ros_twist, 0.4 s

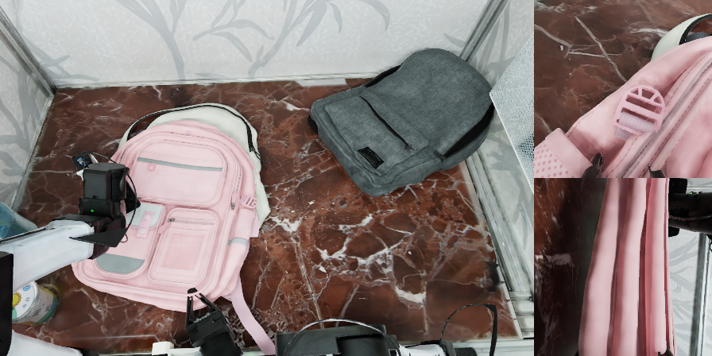R 138 116 64, 88 45 -13, 11 7 99, 41. L 376 323 59, 66 35 -66, 49 -87 2, 26. Camera -7 -26 789, 48 0 -87, -4 -100 -2

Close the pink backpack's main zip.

right_twist: {linear: {x: 0.001, y: 0.000, z: 0.000}, angular: {x: 0.00, y: 0.00, z: 0.00}}
right_gripper: {position: 0.001}
left_twist: {linear: {x: -0.002, y: 0.000, z: 0.001}, angular: {x: 0.00, y: -0.01, z: 0.00}}
left_gripper: {position: 0.026}
